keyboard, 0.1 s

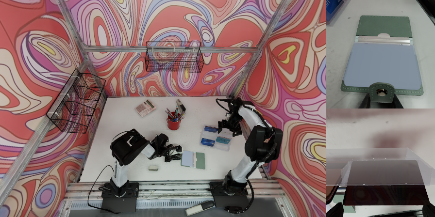R 411 768 422, -4 99 -13, 97 0 -26, 89. L 110 875 309, 86 51 -9, -9 -2 -100, 21. Camera 888, 0 77 63, 100 -1 0

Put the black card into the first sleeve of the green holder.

L> x7
